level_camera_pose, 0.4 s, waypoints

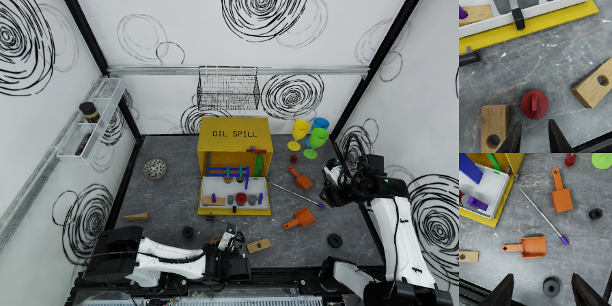R 372 671 367, -17 89 43, 93 0 36, 63. L 4 833 225, 19 78 60, 95 2 -32, 28. Camera 901, 1 77 64, 100 -1 0
R593668342483589543593500536063 L501708306519578560595502468028

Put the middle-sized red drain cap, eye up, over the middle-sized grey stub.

R593668342483589543593500536064 L500708305521577560595500468028
